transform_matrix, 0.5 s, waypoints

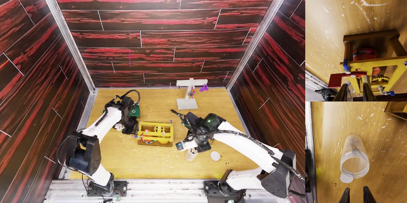R 164 -160 167, 6 -6 -100, 97 22 5, 20. L 266 160 129, -4 -36 -93, 98 -19 3, 19. Camera -124 62 885, 63 0 -77, 0 -100 -1
right matrix: -0.220 0.974 0.060 0.164 0.973 0.224 -0.062 -0.160 -0.074 0.045 -0.996 0.167; gripper: 0.020
left matrix: 0.190 0.981 -0.038 0.266 0.914 -0.191 -0.359 0.160 -0.360 0.033 -0.933 0.129; gripper: 0.019

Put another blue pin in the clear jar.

right matrix: -0.224 0.973 0.059 0.164 0.973 0.227 -0.047 -0.160 -0.059 0.047 -0.997 0.173
left matrix: 0.114 0.993 -0.043 0.258 0.932 -0.122 -0.343 0.171 -0.345 -0.001 -0.938 0.123
